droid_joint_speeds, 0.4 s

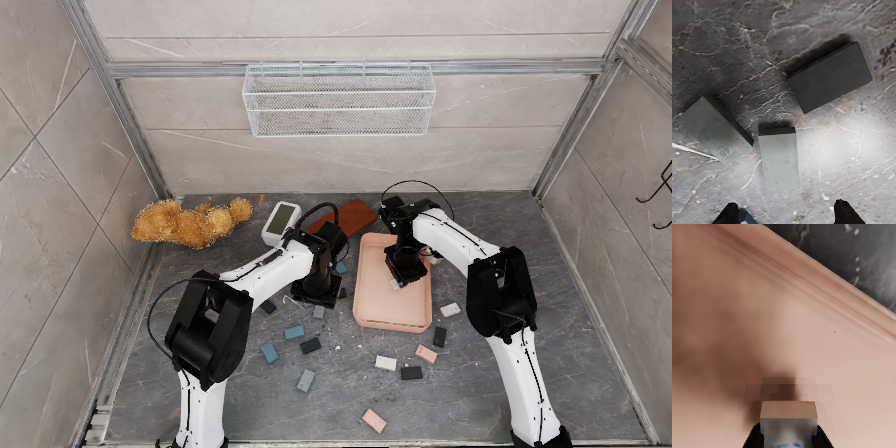R joints 25 136 116 -70 0 92, 417 -109 33, -2 1 -100, -92 -38 1, 23. L joints -31 113 86 -56 -1 -15, 343 96 60, 10 -5 -99, -27 -96 2, 45. Camera -122 55 885, 65 0 -76, -1 -100 -1

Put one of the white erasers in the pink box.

[0.00, 0.00, -0.04, 0.05, 0.00, 0.00, 0.89, -0.02, 0.02, -0.10, 0.09, -0.01, -0.05, 0.51]
